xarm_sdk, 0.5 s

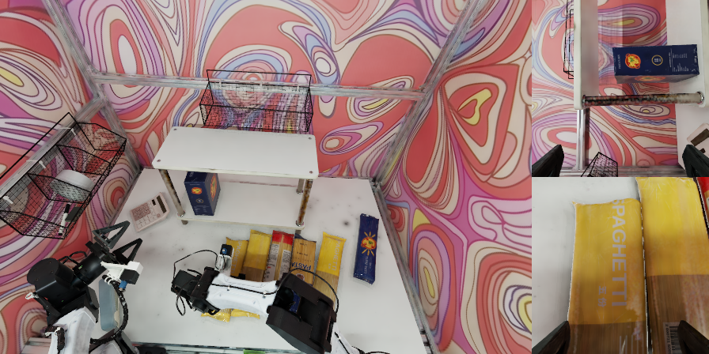R 233 53 58, 62 -13 -77, -16 -99 4, 84. L 263 318 242, 86 -52 1, 3 3 -100, 93. Camera -61 -64 861, 68 2 -74, 5 -100 2
right.set_servo_cartesian([233.4, 52.6, 57.6, 177.0, -39.5, -7.2])
right.set_gripper_position(762)
left.set_servo_cartesian([263.4, 317.5, 242.4, -89.5, 2.1, -121.0])
left.set_gripper_position(846)

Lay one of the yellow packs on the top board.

right.set_servo_cartesian([244.2, 68.3, 28.6, 181.5, -39.1, -10.5])
right.set_gripper_position(850)
left.set_servo_cartesian([262.7, 317.8, 230.5, -90.4, -0.7, -120.6])
left.set_gripper_position(850)
